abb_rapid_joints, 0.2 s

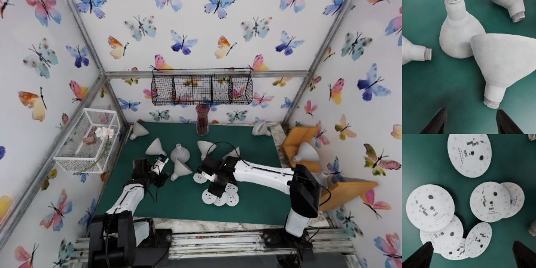R joints 59 104 78 -55 14 -8, 225 -10 103, 29 2 -96, 87 -43 25, 92. L joints 7 65 25 -10 25 31, 288 272 90, 64 -35 -68, -53 -84 -7, 57. Camera -149 81 885, 66 0 -75, 0 -100 1
T_ROB_R: MoveAbsJ [59.2,104.2,78.3,-54.8,14.1,-7.5], vmax, fine, tool0;
T_ROB_R: g_MoveTo 92.2;
T_ROB_L: MoveAbsJ [7.3,64.6,24.9,-9.6,25.5,30.9], vmax, fine, tool0;
T_ROB_L: g_MoveTo 57.5;

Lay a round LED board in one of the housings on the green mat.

T_ROB_R: MoveAbsJ [62.5,111.8,88.9,-67.0,11.5,-8.4], vmax, fine, tool0;
T_ROB_L: MoveAbsJ [6.7,66.1,28.4,-16.7,28.2,36.0], vmax, fine, tool0;
T_ROB_L: g_MoveTo 56.2;
